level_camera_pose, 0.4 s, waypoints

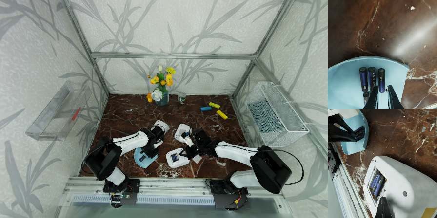R 110 830 300, -71 70 0, 59 61 53, 0. L -87 858 313, 0 100 -1, 73 0 -69, 14. Camera 892, 0 78 62, 100 0 0
R527707325429570500559561553000 L478715328500600499573500431014

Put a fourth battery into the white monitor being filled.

R530711324433574500564558550000 L478717328500600499573499431014
